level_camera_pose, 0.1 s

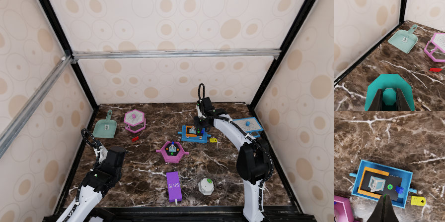R 183 776 606, -9 86 50, 99 2 15, 2. L -297 715 371, -51 50 69, 81 1 59, 18. Camera 907, -1 74 67, 100 1 0
R546694401491586550599502515002 L426679343449550569581501559018

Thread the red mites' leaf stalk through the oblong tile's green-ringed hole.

R547698404492586550599501513000 L426679343449550569581501559000
